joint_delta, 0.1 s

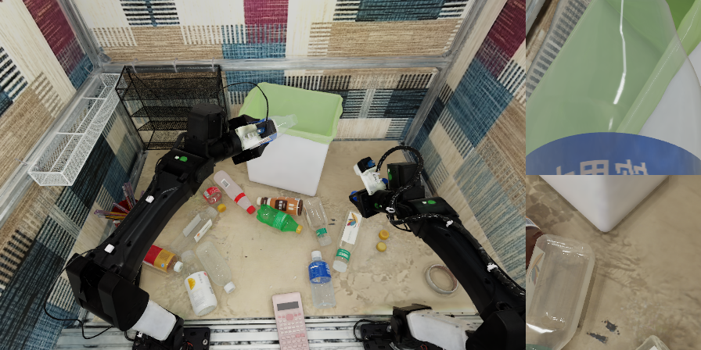R joints 8 67 55 -33 -13 -10, 331 -219 200, 64 32 -70, 41 -91 -4, 30. L joints -25 87 92 -24 18 52, 405 58 388, 68 -66 -32, -65 -34 -68, 58. Camera -119 49 868, 63 0 -78, -2 -100 -2

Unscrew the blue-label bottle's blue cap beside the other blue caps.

R460561553458516522493 L499547539612417423493
